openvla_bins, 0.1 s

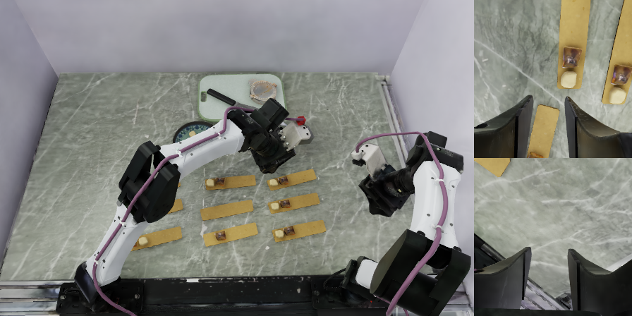R 345 111 910, -32 27 91, 65 -63 42, 40. L 96 17 1022, 49 30 82, 33 81 -49, 35. Camera 955, 3 -52 -85

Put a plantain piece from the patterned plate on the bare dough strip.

128 128 128 128 128 128 115 119 121 132 129 125 122 102
